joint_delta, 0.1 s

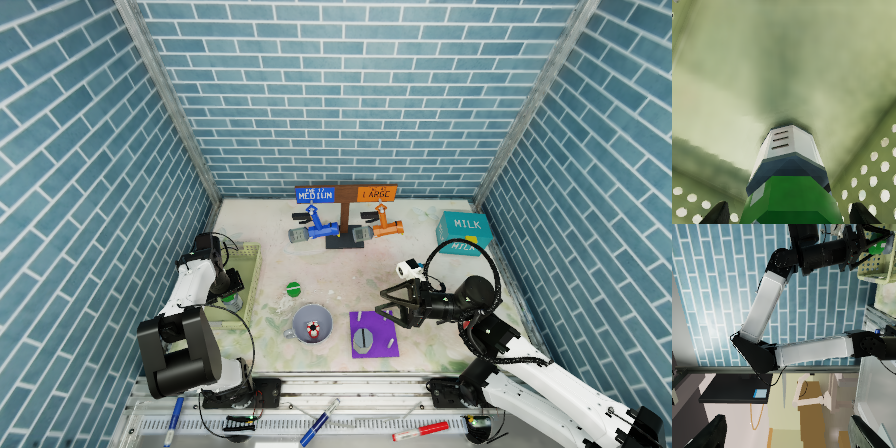R joints 36 42 27 18 -50 94, 130 -48 307, 5 100 4, -3 4 -100, 72. L joints 17 81 55 -54 -2 -12, 254 388 92, 15 8 -98, 49 -87 0, 67. Camera -128 61 883, 64 -1 -77, 0 -100 1

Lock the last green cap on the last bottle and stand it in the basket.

R507499539329516304499 L501496507486502500501
